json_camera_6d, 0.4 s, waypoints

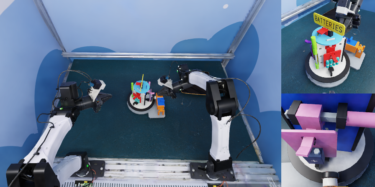R 111 3 926, -84 36 40, -4 -78 62, 0. L -151 13 750, 78 -23 58, 56 68 -48, 0. Camera 847, 0 -57 -82
{"right": {"position": [0.111, 0.003, 0.926], "rotation": [-0.533, -0.505, -0.678, -0.044, -0.784, 0.619], "gripper": 0.000}, "left": {"position": [-0.151, 0.013, 0.750], "rotation": [0.281, -0.699, -0.658, 0.561, 0.676, -0.478], "gripper": 0.000}}

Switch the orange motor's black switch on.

{"right": {"position": [0.112, -0.002, 0.933], "rotation": [-0.549, -0.474, -0.688, -0.034, -0.810, 0.585], "gripper": 0.000}, "left": {"position": [-0.151, 0.013, 0.750], "rotation": [0.281, -0.699, -0.657, 0.560, 0.676, -0.479], "gripper": 0.000}}
